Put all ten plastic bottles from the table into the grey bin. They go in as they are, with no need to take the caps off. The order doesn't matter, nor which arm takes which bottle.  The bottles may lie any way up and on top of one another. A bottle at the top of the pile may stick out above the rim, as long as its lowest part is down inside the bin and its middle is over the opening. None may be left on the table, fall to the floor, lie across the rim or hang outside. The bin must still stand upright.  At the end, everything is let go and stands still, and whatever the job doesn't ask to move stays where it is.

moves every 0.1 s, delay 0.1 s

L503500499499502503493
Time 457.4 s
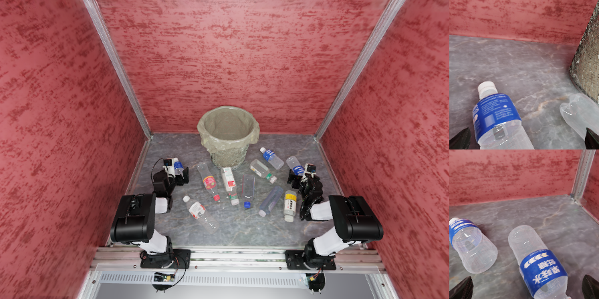C550 R603700378512523597599503487091 L446701381515532594598486489091

L506500498499505505493
L511500496498509510489
L515496496499513513492
L519494495499516517489
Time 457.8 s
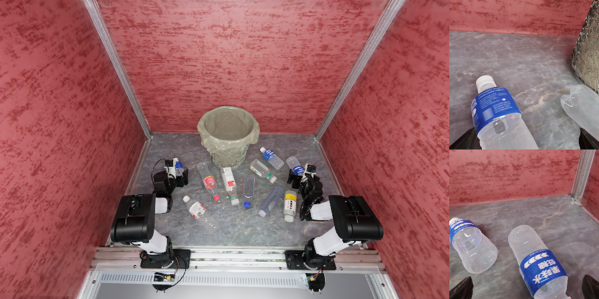C550 R603700378512523597599503487091 L447703379517536592599490486080

L523492495499519519492
L524492495499521520489
L524494494499522521493
L524496493498522521500
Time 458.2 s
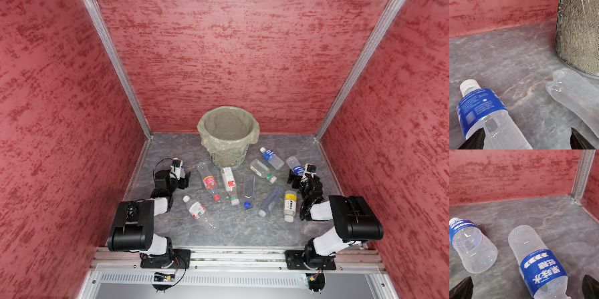C550 R603700378512523597599503487091 L452703377525542587595506469066

L525497492498522521500
L524497491498522520500
L523496491498522520500
L522496490498523520500
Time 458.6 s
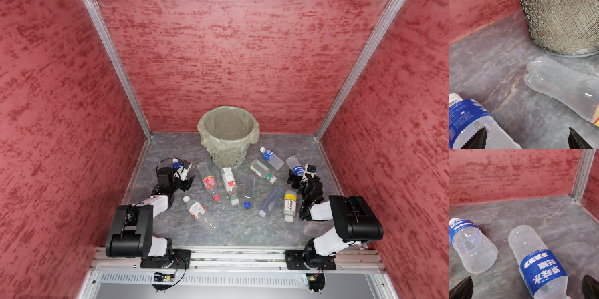C550 R603700378512523597599503487091 L459704375533551579584523450065

L522496489498523520500
L522497488498523520500
L521497487497523519500
L520497487497523519500
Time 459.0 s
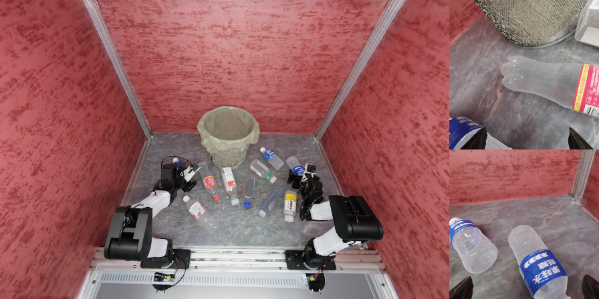C550 R603700378512523597599503487091 L465704372539560570565535433065

L519497487497522519500
L518498485497523519500
L517500485497522519500
L514501485497522519500
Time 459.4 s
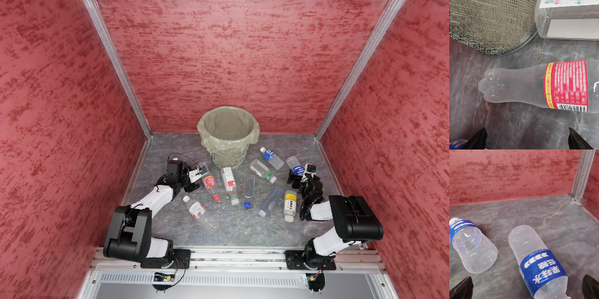C550 R603700378512523597599503487091 L471704369542569559541543420065

L514503485496521520500
L513505485495521520500
L512506484495521520500
L511506483495521520500
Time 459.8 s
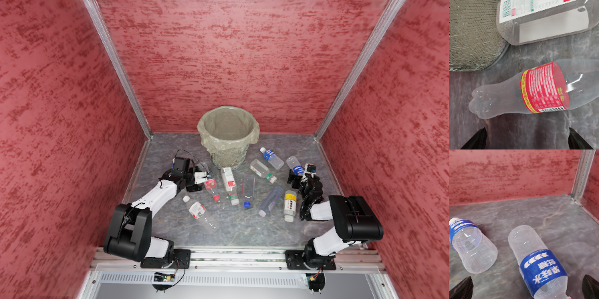C550 R603700378512523597599503487091 L477703366541577549514547413065

L510505483495521520500
L510505484494522520500
L509505484494521520500
L508505483494521520500
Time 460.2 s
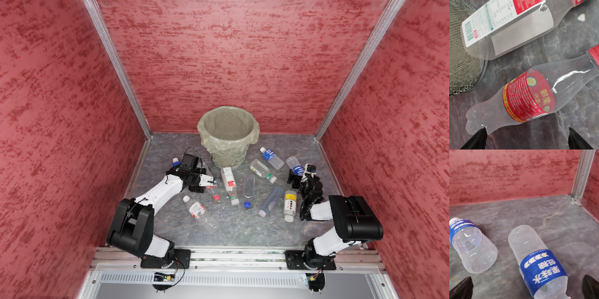C550 R603700378512523597599503487091 L482703362536585538486545412065

L507505481494521520500
L507504481494522519500
L506504481494522520500
L506504481493522520500
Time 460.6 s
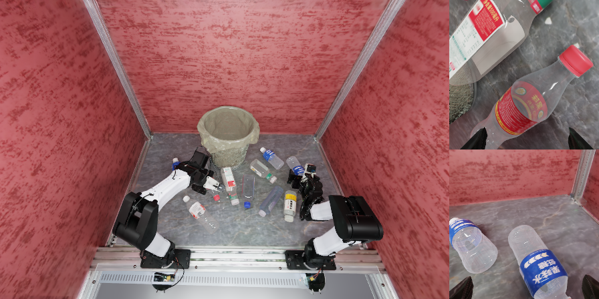C550 R603700378512523597599503487091 L486704359528592529459539417065

L505504481493521520500
L503504481493521520500
L502503481493520519500
L501503482494519518500
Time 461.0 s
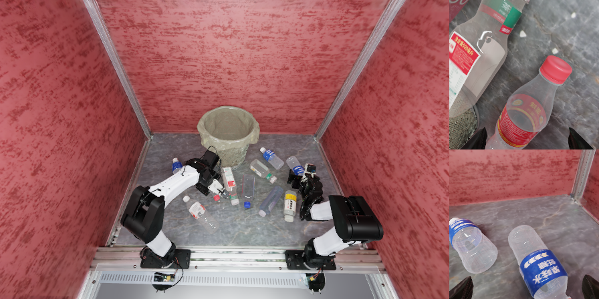C550 R603700378512523597599503487091 L491704356518596521436528428065

L500503483494517517500
L498503483494516517500
L498502484494515516500
L496502486494511513500
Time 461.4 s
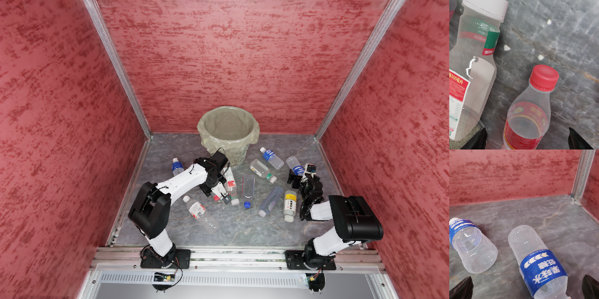C550 R603700378512523597599503487091 L493704353508598517421517441065

L496501486494510512500
L496501487494510513500
L496501488495509511500
L496502488495509511500
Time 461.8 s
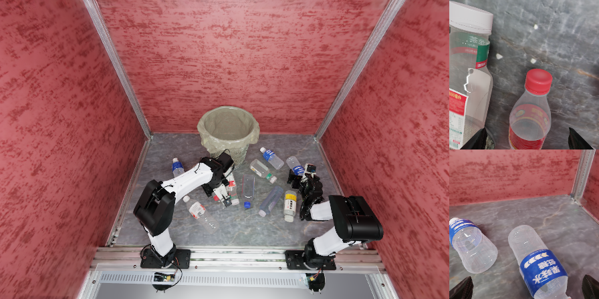C550 R603700378512523597599503487091 L495704351501599515414509449065

L495502487494509511500
L495501489495507510500
L494501490495504508500
L492501491496502506500
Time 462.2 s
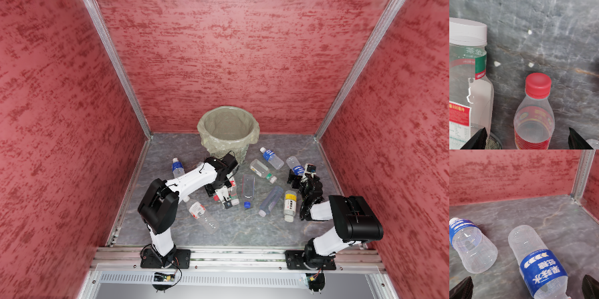C550 R603700378512523597599503487091 L496704350498599514410504456065

L492500492496501505500
L493500492496501505500
L493500492496500505500
L494501493496500504500
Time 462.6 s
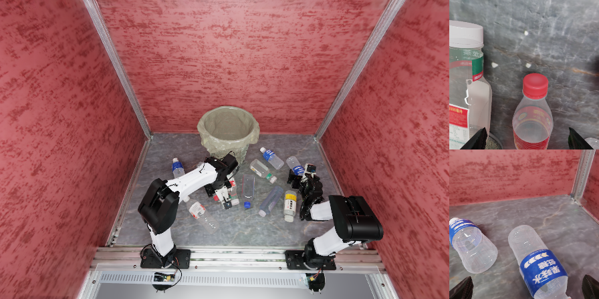C550 R603700378512523597599503487091 L496704350496599514410502457065

L495501494497500503500
L497501496
L499500498
hold
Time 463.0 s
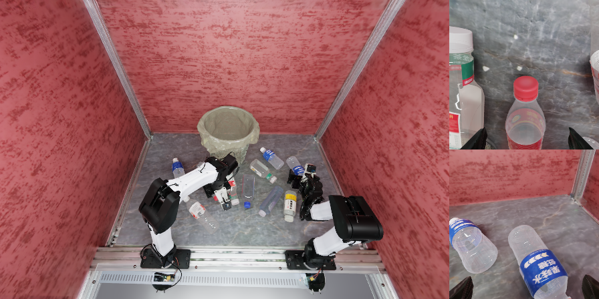C550 R603700378512523597599503487091 L494704348493599511410498457065

hold
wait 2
R497500500499499498494 L501507501
R495499499498497497494 L501513501
R491498499496495494491 L501523500500501500500
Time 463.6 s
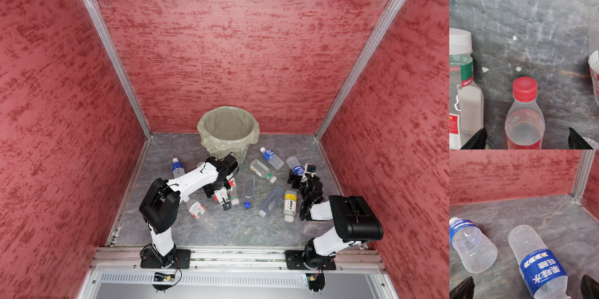C550 R603700377512524596599503487087 L495705348492599511410498457065

R488496499496493492494 L500531498
R484494499495491490490 L500536499
R480495499494489489493 L500536501
R478495500493488488490 L501532503
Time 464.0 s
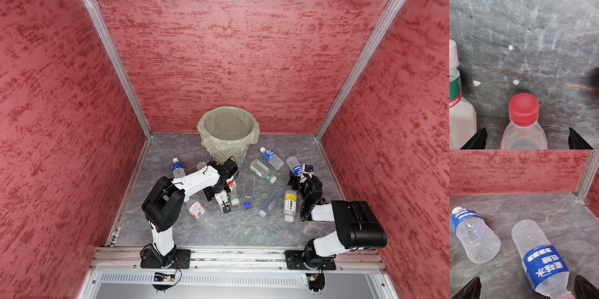C550 R601700376509528596600496492076 L494713347491599509410496458065

R478495500493488488494 L501528503
R479497499492488488500 L501521504
R479497498492488488500 L500516503
R480497497492487488500 L499511502
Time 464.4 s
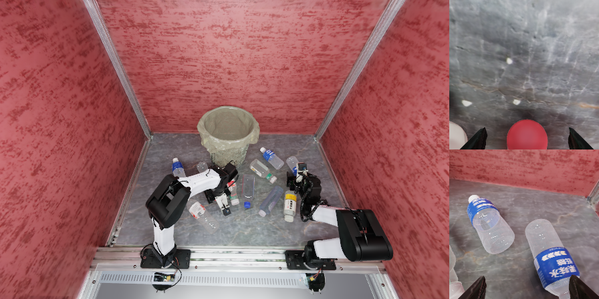C550 R595699375502534594599484504068 L495720348492599510409497458065

R479497497492487487500 L498509500
R480497496492487487500 L497508499500501500473
R479497496492487487500 L496508498499501500473
R480497495492487488500 L495508497499500500464
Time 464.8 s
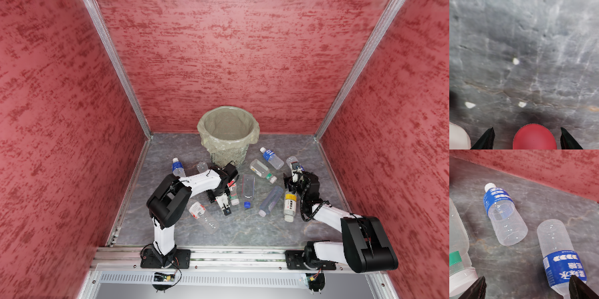C550 R590699374496541591595473517068 L496721349493599511409499458045

R480497495493487488500 L495507497499500501477
R481498494493487488500 L495506497499500501470
R481497494493486488500 L495506497499500501471
R481496494493486488500 L499499498498502500471
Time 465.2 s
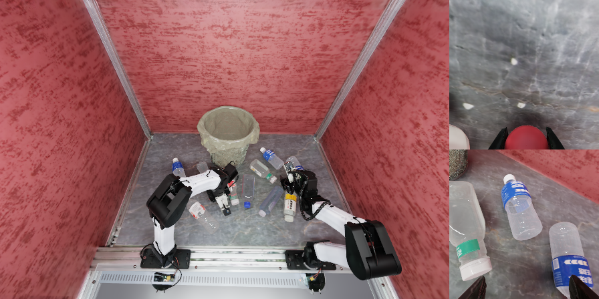C550 R585699373490549587589465530068 L495722349493599512409498459029

R481495494494486489500 L504492499498505499490
R481495492494486489500 L500483495498501500490
R481496491494486489500 L496474493499496500490
R482495491494486489500 L487465489502488501490
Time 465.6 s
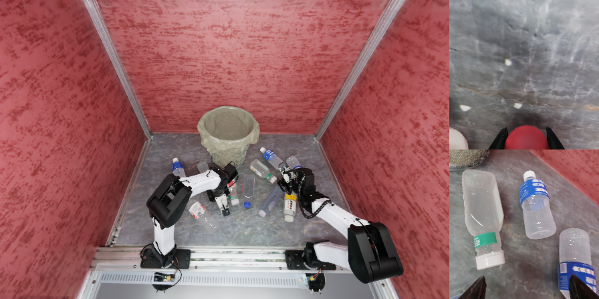C550 R580699371485556581580458543068 L495721348491599511408496461029

R483495491494486489500 L480456487506481500490
R487495493496489492500 L482459491507483499490
R488495492496489493500 L479459489508481500490
R487495491495489492500 L476462487507479501490
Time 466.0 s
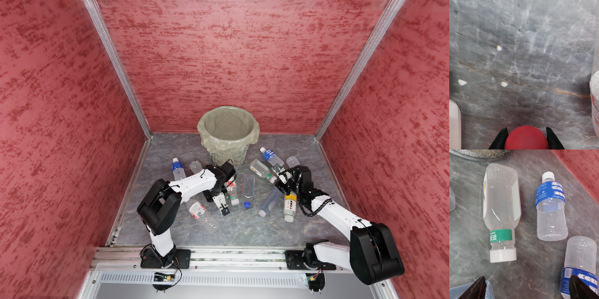C550 R576699369482563576569453555068 L491712345490599512414498449029

R487493493497490494500 L478468488506481501490
R486492493497489494500 L480461491507480498490
R488494491496489493500 L481457493508479495490
R488493492496490494500 L484461496507482495490
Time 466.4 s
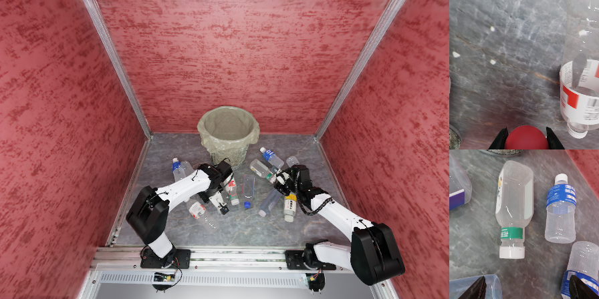C550 R573699367480567572561451562068 L486704342488598515424500435029

R487493492496489494500 L489454501509482492490
R488495490496488493500 L492449506510481489490
R489496491496490494500 L494454507510484490490
R488496490495489493500 L497451508510484487490
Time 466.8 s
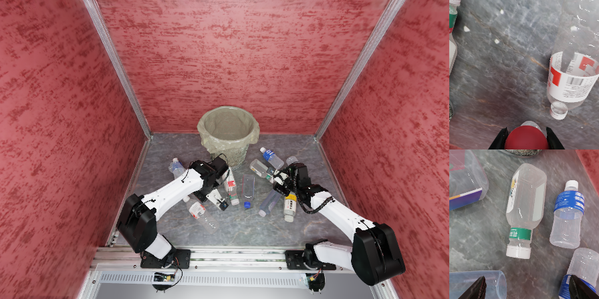C550 R571698365478571567552450569068 L483693341491598519435508425029

R488496489495488493500 L500449509510485484490
R489496491495490494500 L501455509509487485490
R490499489494489493500 L503452510510488483490
R489501487494488493500 L506450510510488481490
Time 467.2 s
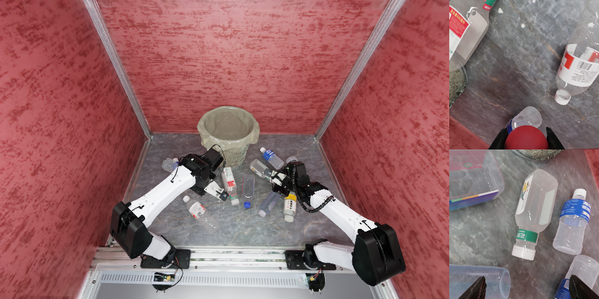C550 R568697363477574563542449575068 L482682344498597526446521418029

R490501488494489494500 L506454511509489483490
R490500488494489494500 L508450513510489481490
R490500488494488493500 L509448513511490479490
R490499489494489494500 L508453512510491481490
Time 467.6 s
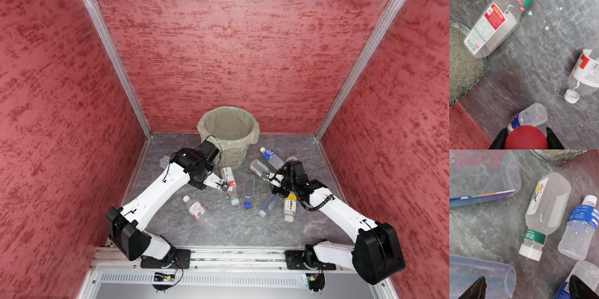C550 R566697361476578558531449580068 L484672348508594532457532415029

R490500487494489493500 L509449513511491479490
R491501486493488493500 L511445515512491478490
R492501486494489494500 L511448515512491479490
R493502486493489493500 L512445516512491478490
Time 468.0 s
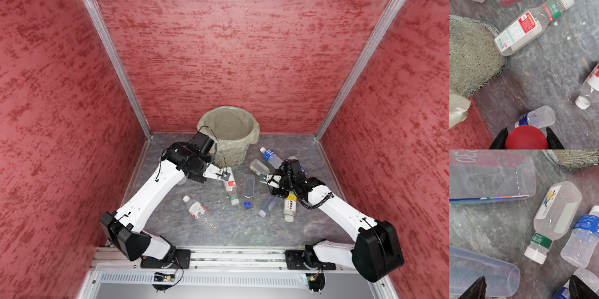C550 R564696359476581553520451585068 L486662351519590539470543415029

R492502485493488493500 L513443518513491477490
R492502486493489494500 L512446518513492478490
R493502485493489493500 L513444520513492477490
R493502484493488493500 L514443521513492476490
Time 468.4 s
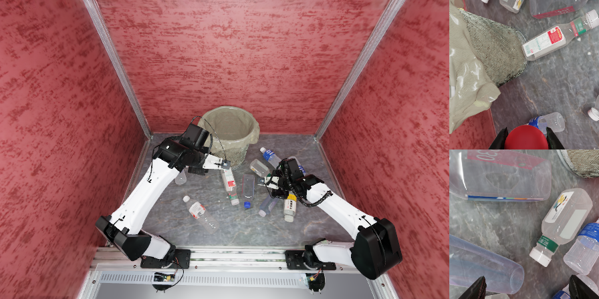C550 R562696356476585548509453588068 L488651355529584546483552416029

R493502485493489494500 L513445521513493478490
R494503485493489493500 L514442522513493477490
R494503483493488493500 L514441523513493476490
R494503484493489494500 L513443522513494477490
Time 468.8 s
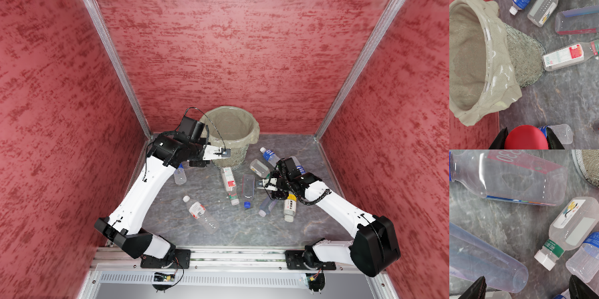C550 R560697354477588542498456590068 L491641359537576553498558419029

R495503483493489493500 L513440522514493476490
R495503483492488493500 L513436522515493475490
R495503484493489493500 L512438521514494477490
R496503483492488493500 L511435522515494476490
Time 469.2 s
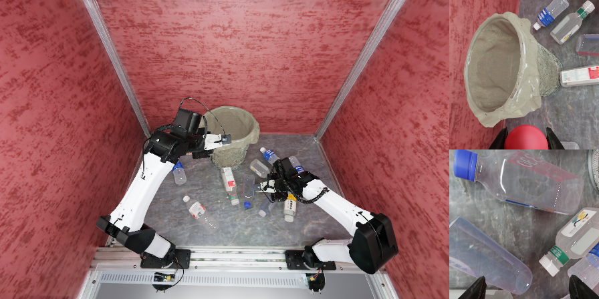C550 R558697351478590537487460591068 L494631365545566560513562423029

R496504482492488492500 L511432522515494474490
R497504483493489493500 L510436519515494476490
R497504481492488493500 L509432519516494475490
R498504481492488492500 L509429519516494474490
